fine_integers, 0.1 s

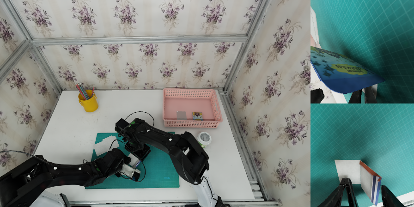R 245 6 65, 1 2 -100, -60 -80 -2, 56. L 239 59 18, 55 -41 -72, -57 44 -69, 3. Camera -115 -77 881, 64 0 -76, -1 -100 0
24511,582,6462,-29610,9883,-26,5592,23869,5870,1758,-11715,23653,-9444,292

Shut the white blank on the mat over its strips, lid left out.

25915,2412,7212,-28895,9781,-487,5645,23869,5868,1759,-11714,23653,-9446,280
